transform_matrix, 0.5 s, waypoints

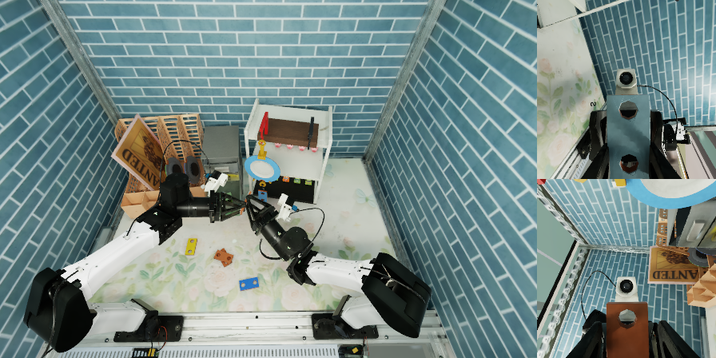R 279 -12 293, 75 62 25, 19 16 -97, 51. L 262 11 295, 9 -98 -16, -19 -17 97, 33. Camera -128 -60 894, 64 -1 -77, -1 -100 1
right matrix: 0.637 0.192 0.747 0.279 -0.771 0.159 0.616 -0.012 -0.001 -0.968 0.249 0.293; gripper: 0.051
left matrix: 0.977 -0.190 0.092 0.262 0.059 -0.171 -0.984 0.011 0.203 0.967 -0.155 0.295; gripper: 0.033

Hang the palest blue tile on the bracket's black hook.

right matrix: 0.660 0.232 0.715 0.241 -0.724 -0.058 0.687 -0.057 0.201 -0.971 0.130 0.264
left matrix: 0.836 -0.352 0.422 0.296 0.236 -0.462 -0.855 -0.018 0.496 0.814 -0.303 0.313; gripper: 0.028
